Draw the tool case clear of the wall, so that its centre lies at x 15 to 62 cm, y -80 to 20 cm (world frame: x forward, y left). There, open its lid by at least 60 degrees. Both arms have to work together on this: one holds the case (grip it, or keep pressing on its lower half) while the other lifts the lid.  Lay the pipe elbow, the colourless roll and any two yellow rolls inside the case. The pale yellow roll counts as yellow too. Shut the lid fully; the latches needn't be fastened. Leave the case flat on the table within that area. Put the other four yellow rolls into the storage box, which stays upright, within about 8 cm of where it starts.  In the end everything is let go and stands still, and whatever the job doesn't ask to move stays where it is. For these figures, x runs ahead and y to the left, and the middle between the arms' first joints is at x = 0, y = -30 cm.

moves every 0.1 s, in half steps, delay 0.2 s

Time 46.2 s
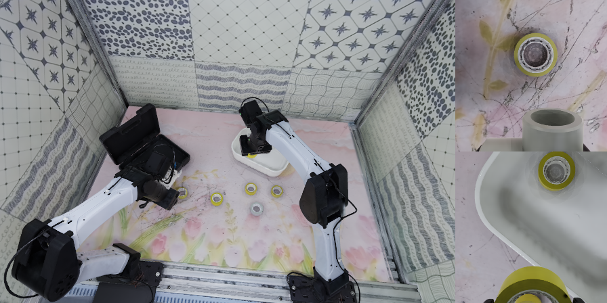C555 R526688382496595530600501509047 L447702342511596525589502454057

R573536530495556496490 L465506579500494493490
R574536528495556496490 L463506578500492493490
R575534527495556496490 L462506579500492493490
R575532527495556496490 L461506578502492494490
R574534528495556496490 L461508578502492494490
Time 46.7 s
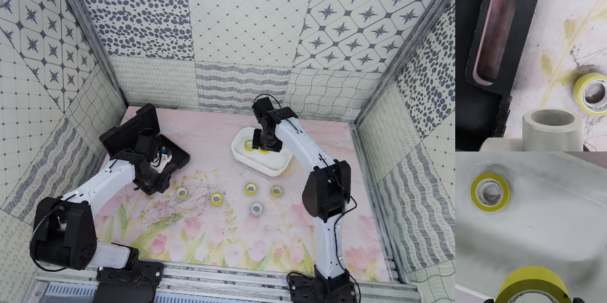C555 R539691388506595529597501477047 L437703357508596526593502463057

R571538532495556496490 L460510575500490493490
R561552532494548495490 L459510577500490493490
R550566530494542495490 L458510579500488493490
R533558515494528495490 L473510555500494493490
R519564505494518495490 L476516555500494493490
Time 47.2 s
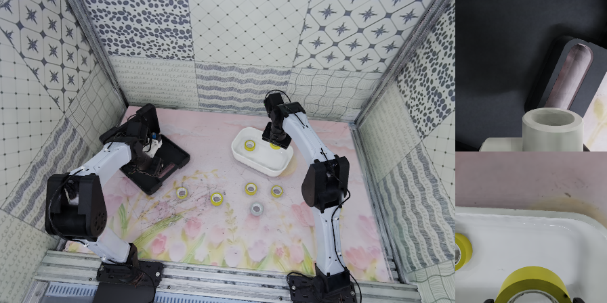C555 R551696397513595527586502450047 L428703373506596528596502472057

R512566501496512495490 L475524556498494493490
R509562502496510495490 L477524553498494493490
R509578494496508495490 L481550538498496493490
R510584493498506496490 L489570522498498493490
R513584482496506495490 L495576504499500494490
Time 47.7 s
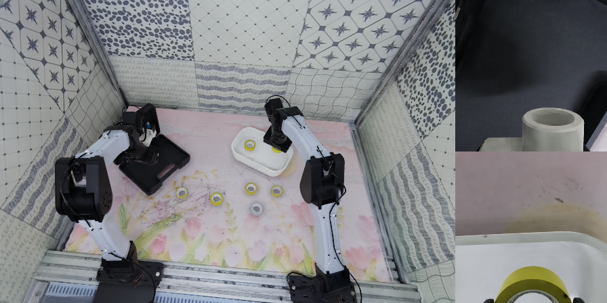C555 R553705398515596525583501444047 L423706383504596529597502477057

R512560484502504497490 L498578486498500493490
R507526498507504498490 L500556480498500493490
R506502502508504499490 L499534494500500493490
R505496504507504498514 L499520502502500494514
R507496498502504497511 L498518499500500493511
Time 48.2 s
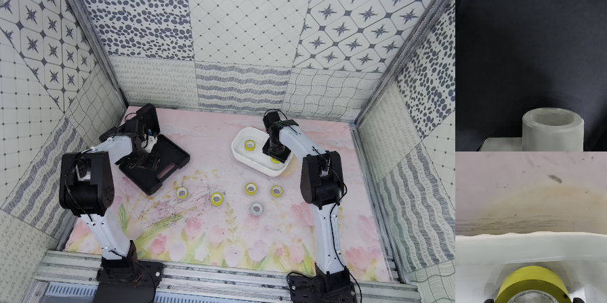C555 R554718394516596522583499444047 L422715383504596528597502478057

R508496496502504497508 L499520494498500493508
R508494496 L500522490496500492500
R506494495 L500520490495502494500
R504490498 L503518490495502496500
R504442501 L503472492
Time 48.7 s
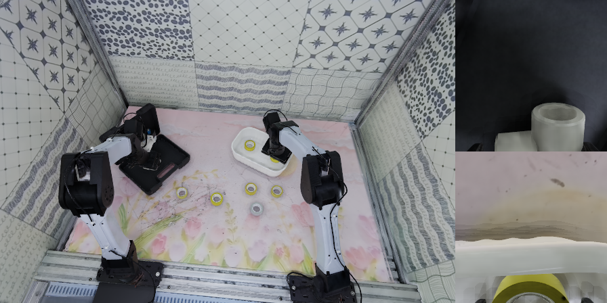C555 R554719394517596522583498444058 L422715383506595530598500479068

R502398501 L504426495
R494364491 L520402477
R487350478 L536386462504504501500
R475396441493496500500 L548404441
R459450416487492498500 L555434431500504500500
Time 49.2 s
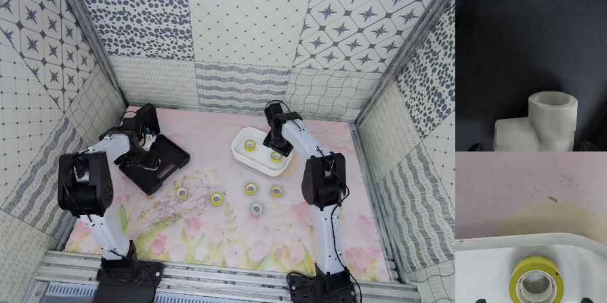C555 R554700397517595528581502442058 L423708381507596528597499478068

R445494403482490497500 L550466425
R443510406484490498509 L544476425493500502500
R445508418490492500509 L542472431
R450500424494494501506 L541464436499500504500
R445492430499494502500 L541462436
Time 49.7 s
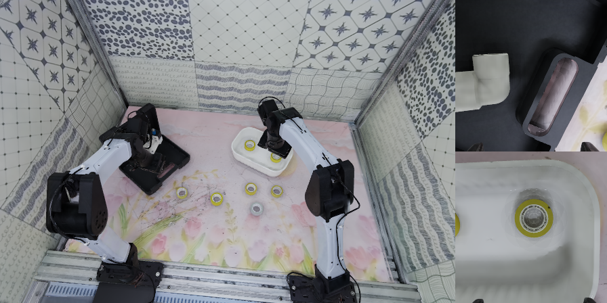C555 R545693380517596523585498447066 L434700369511596527596497472068

R444492432499494502500 L540466435
R444496432499494502500 L538468433501496506500
R445498430497494500500 L535470434501496506500
R448498433 L533470437501496506500
R453498439497496500500 L526472442501496506500
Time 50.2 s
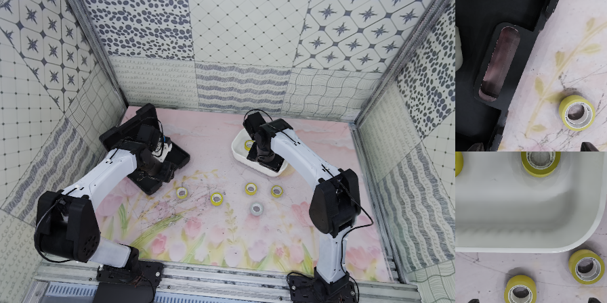C555 R534690366514596523588499452066 L445695358512595528595497469068

R466500449 L518478453501494506500
R477508455 L512486461501494506500
R482514461495498496500 L510492467501494506500
R482518464495498496500 L507494470501494506500
R483516469 L507494475502494504500
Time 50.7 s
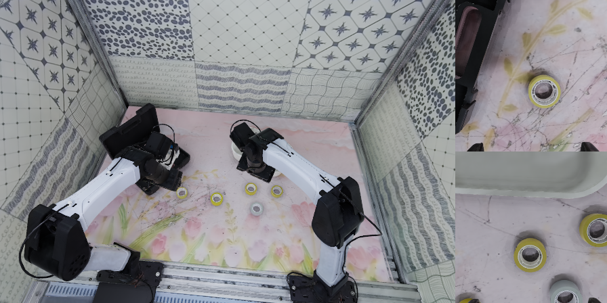C555 R526689357512596524589500454066 L452693350512596527594497467068

R484512478 L503492480504494505500
R487510480498498499500 L501490483504494505500
R488510483 L501490486504496505500
R489510482 L501490486504496505500
R486510482 L501490483504496505500
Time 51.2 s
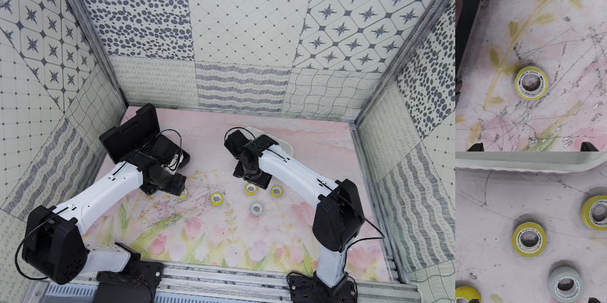C555 R524690352513596524589500455066 L454693347512596526595497468068

R491510486 L498490486505496504500
R494508491 L493488490505496504500
R498508493 L490488493505496504500
R499508494 L491488496505496504500
R499508494 L491488496504496505500
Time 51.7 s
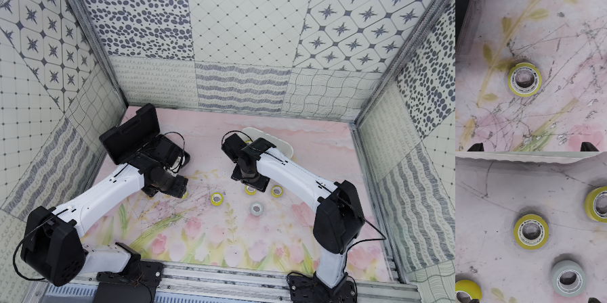C555 R522691351512596524589500455066 L456694345512596526595497468068

R499506494 L491488496504496505500
R498506496 L492490497504498505500
R498506496 L496492499
R500506497 L497496500
R501506498
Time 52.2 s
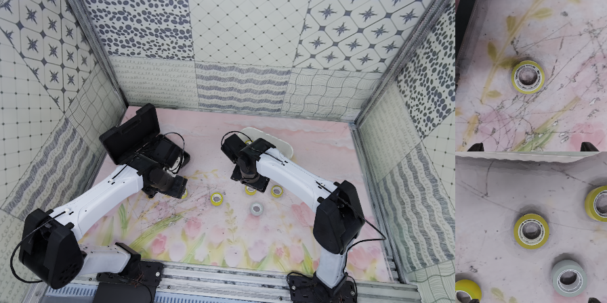C555 R522691350512596524590500455066 L454693344510596527595499469068

R501506498
R501506498 L503498502
R500504500 L503498502
R500504500 L503498502
R500504500 L502498501
R500504500 L503498502
R500504500 L503496502
R500504500 L503498502
R500504500 L500498503
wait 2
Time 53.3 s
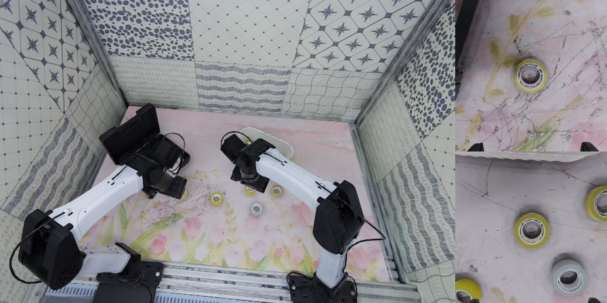C555 R521691350512596524590500456066 L454693344509596527595500469068

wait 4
R495522516498498499500 L510518523
R489546534 L522536544
R488546536 L523540545
R492552537 L521554541
R499550537505500506500 L515560537
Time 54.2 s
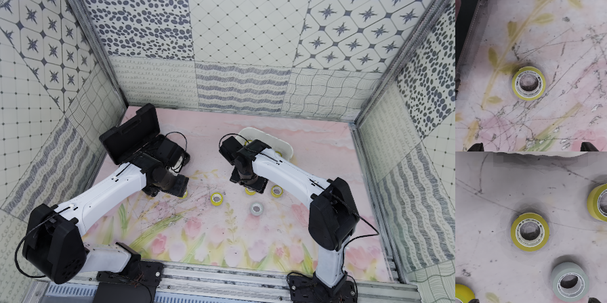C555 R521698351516597520590494456066 L457696348508596526595501469068

R508564536505500506500 L511578531
R511582531 L505598524
R510580523502498504500 L502594514
R507568520505496506500 L502580511
R505548516507496508500 L498564503
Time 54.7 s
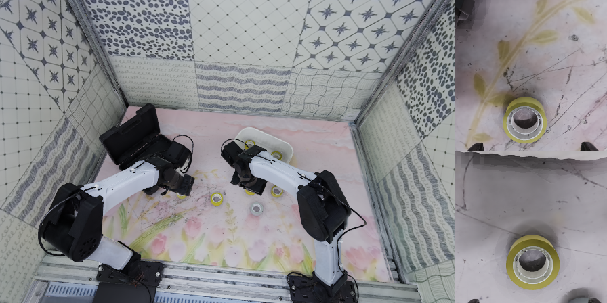C555 R524711355517597520589494455066 L458709353508596527595501469068

R506538512507498508500 L494554495
R500520513504498508500 L492540494
R497510510504498508500 L495528494
R494502511502498507489 L494522495498502499489
R497502508501498506489 L494522491497502500489
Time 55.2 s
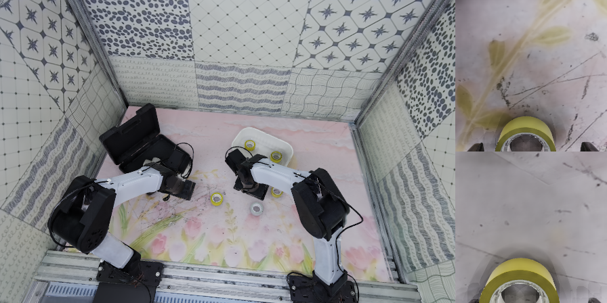C555 R525718355515596522590496456066 L458716354509595530595500469068

R498502503499498504494 L492522487494502501494
R498502503 L492522487
L493518490
L494514491
R500502500499500502476 L498506496499500502475
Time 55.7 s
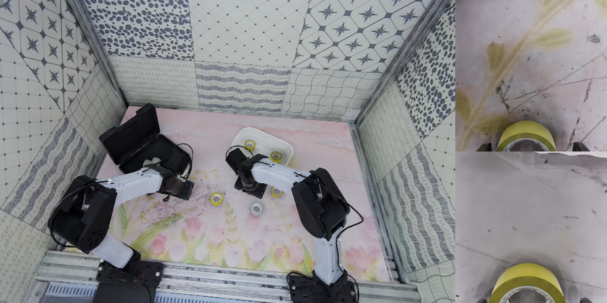C555 R525719356513596523590498457056 L458718353509595529595500469057

R501500498500500500476 L500502497500500500475
R501500498500500500486 L500500500500500500487
R501500498500500500487 L500500500500500500491
R501500498500500500486 L500500500500500500491
L500500500500500500491
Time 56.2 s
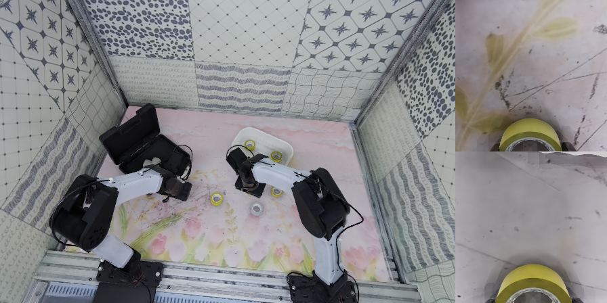C555 R525719356513597522590498457046 L458719353509595528595500469042

R501464498 L500464500
R501428498 L500428500
R500392500 L500392500
R495362506 L502368504
R498384506506500502490 L501404496
R502424497 L495452484
R508464489 L491488478492500504490
